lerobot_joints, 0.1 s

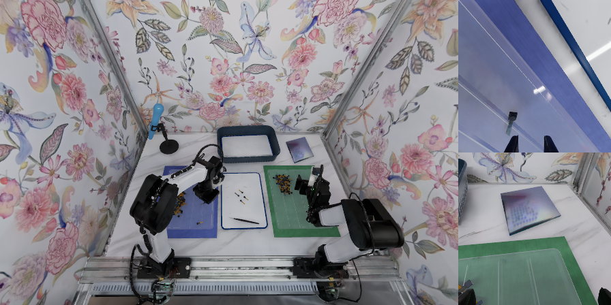R joints 2 89 14 57 14 -1, 364 -334 89, 93 -21 -30, -20 -98 9, 94. L joints -29 104 70 -60 1 8, 266 157 47, -6 1 -100, -60 -80 2, 20. Camera -138 65 873, 64 -1 -76, 0 -100 1
{"right_j1.pos": 1.8, "right_j2.pos": 88.8, "right_j3.pos": 14.1, "right_j4.pos": 56.8, "right_j5.pos": 14.2, "right_j6.pos": -1.2, "right_grip.pos": 100, "left_j1.pos": -29.4, "left_j2.pos": 104.1, "left_j3.pos": 70.0, "left_j4.pos": -59.7, "left_j5.pos": 1.4, "left_j6.pos": 8.2, "left_grip.pos": 21}

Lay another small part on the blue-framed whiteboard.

{"right_j1.pos": 1.8, "right_j2.pos": 88.8, "right_j3.pos": 14.1, "right_j4.pos": 56.8, "right_j5.pos": 14.2, "right_j6.pos": -1.2, "right_grip.pos": 100, "left_j1.pos": -27.7, "left_j2.pos": 101.7, "left_j3.pos": 68.4, "left_j4.pos": -57.3, "left_j5.pos": 1.0, "left_j6.pos": 19.9, "left_grip.pos": 22}
